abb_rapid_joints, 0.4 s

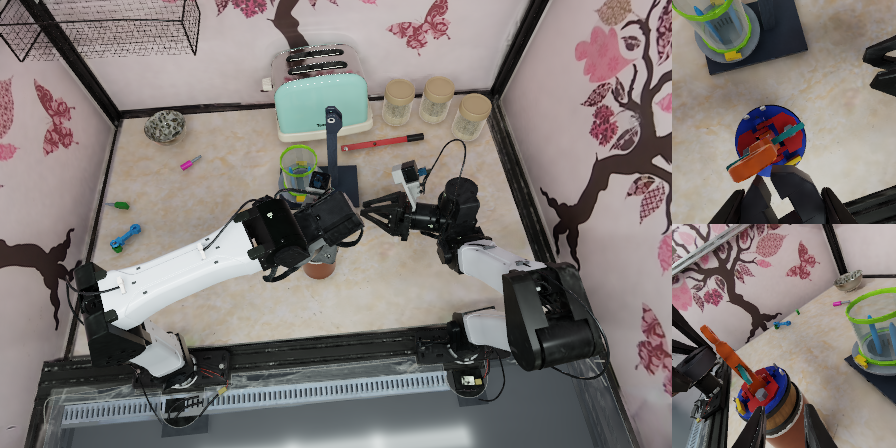R joints 9 73 21 42 -66 20, 259 -121 201, 28 96 -7, 83 -28 -48, 26. L joints -67 94 94 -70 -23 -47, 191 -11 234, 49 -14 -86, -30 -95 -1, 46. Camera -133 -28 915, 45 -3 -89, -8 -100 -1
T_ROB_R: MoveAbsJ [8.6,73.4,20.7,42.3,-66.4,19.6], vmax, fine, tool0;
T_ROB_R: g_MoveTo 26.4;
T_ROB_L: MoveAbsJ [-66.8,94.2,94.2,-69.7,-22.7,-46.7], vmax, fine, tool0;
T_ROB_L: g_MoveTo 46.0;

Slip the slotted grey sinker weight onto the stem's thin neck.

T_ROB_R: g_MoveTo 26.9;
T_ROB_L: MoveAbsJ [-66.6,94.3,93.9,-69.0,-22.2,-46.0], vmax, fine, tool0;
T_ROB_L: g_MoveTo 1.1;
